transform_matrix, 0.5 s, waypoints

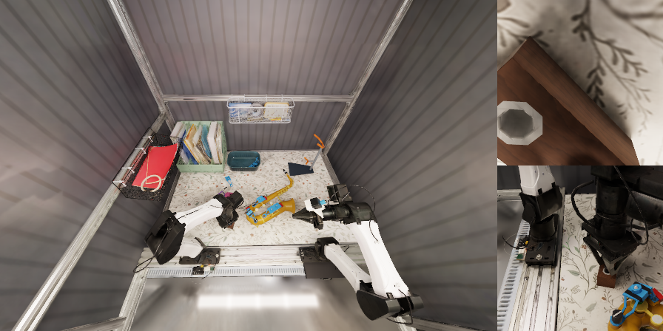R 94 -136 299, 1 96 -28, 100 -2 -2, 0. L 155 163 55, 1 0 -100, 56 -83 0, 31. Camera -125 54 897, 63 0 -77, -1 -100 -1
right matrix: 0.022 1.000 0.012 0.094 0.283 -0.017 0.959 -0.136 0.959 -0.017 -0.284 0.299; gripper: 0.000
left matrix: 0.830 0.557 0.005 0.155 0.557 -0.830 0.000 0.163 0.004 0.003 -1.000 0.055; gripper: 0.031

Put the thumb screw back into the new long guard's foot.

right matrix: 0.020 1.000 0.004 0.093 0.285 -0.009 0.958 -0.136 0.958 -0.018 -0.285 0.299
left matrix: 0.841 0.541 0.004 0.157 0.541 -0.841 -0.002 0.162 0.003 0.004 -1.000 0.053
